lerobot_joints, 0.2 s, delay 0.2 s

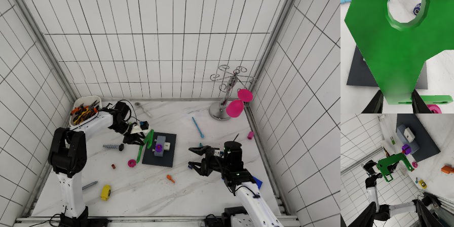R joints 5 51 24 -6 -51 95, 239 -154 178, 46 82 -34, -59 0 -81, 61. L joints -17 118 91 -54 40 72, 370 82 101, -9 -65 -75, -100 7 6, 37. Camera -126 -65 893, 65 0 -76, 0 -100 -1
{"right_j1.pos": 4.8, "right_j2.pos": 50.8, "right_j3.pos": 24.1, "right_j4.pos": -6.0, "right_j5.pos": -50.6, "right_j6.pos": 94.6, "right_grip.pos": 66, "left_j1.pos": -16.8, "left_j2.pos": 118.3, "left_j3.pos": 90.6, "left_j4.pos": -54.3, "left_j5.pos": 40.4, "left_j6.pos": 72.4, "left_grip.pos": 40}

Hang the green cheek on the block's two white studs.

{"right_j1.pos": 4.8, "right_j2.pos": 50.8, "right_j3.pos": 24.1, "right_j4.pos": -6.0, "right_j5.pos": -50.6, "right_j6.pos": 94.6, "right_grip.pos": 66, "left_j1.pos": -12.9, "left_j2.pos": 131.3, "left_j3.pos": 99.7, "left_j4.pos": -49.0, "left_j5.pos": 60.9, "left_j6.pos": 78.5, "left_grip.pos": 0}
